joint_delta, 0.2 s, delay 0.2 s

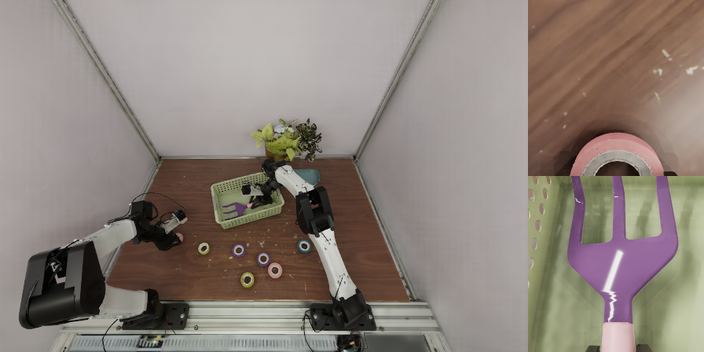R joints 23 149 130 -70 -44 -86, 416 5 39, -26 65 -71, 94 35 -2, 19. L joints 14 85 40 -34 16 54, 264 324 24, 24 -22 -94, -67 -75 1, 51. Camera -53 -64 794, 65 2 -76, 0 -100 -2

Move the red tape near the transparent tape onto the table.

R499513503499506500486 L500500500500500500487
